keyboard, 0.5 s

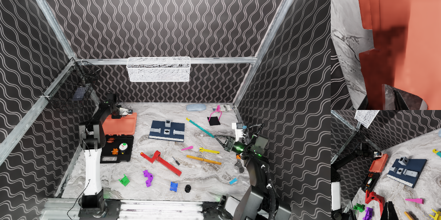R 252 649 375, -75 16 64, 53 72 44, 0. L -372 832 697, -1 87 49, 0 49 -87, 30. Camera 870, -2 75 66, 100 3 0

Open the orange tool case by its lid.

L> a1 r15 s10 x1
